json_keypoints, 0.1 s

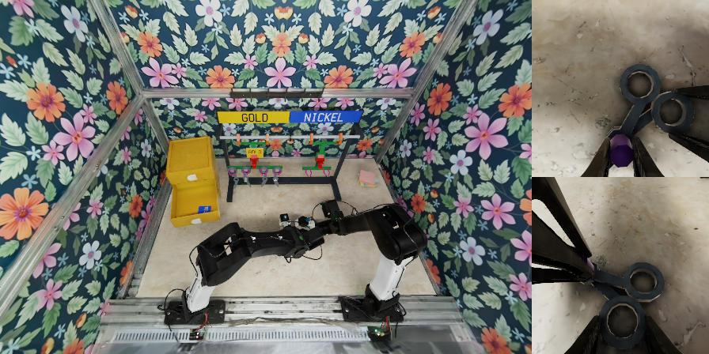R 274 -73 15, 0 84 -54, 100 -1 -2, 39. L 236 -17 34, 49 9 -87, 16 -99 -1, 18. Camera -117 68 886, 63 -1 -77, -1 -100 0
{"right": {"points": [273.8, -174.1, 80.1, 244.1, -72.7, 16.0, 303.6, -73.5, 14.8]}, "left": {"points": [177.4, -27.9, 138.1, 239.0, -35.9, 33.7, 233.0, 1.5, 34.1]}}

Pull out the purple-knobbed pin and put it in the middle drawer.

{"right": {"points": [273.8, -174.2, 80.1, 249.8, -72.8, 15.9, 297.8, -73.5, 14.8]}, "left": {"points": [177.7, -27.9, 142.5, 237.6, -30.7, 37.6, 233.2, -3.8, 38.0]}}
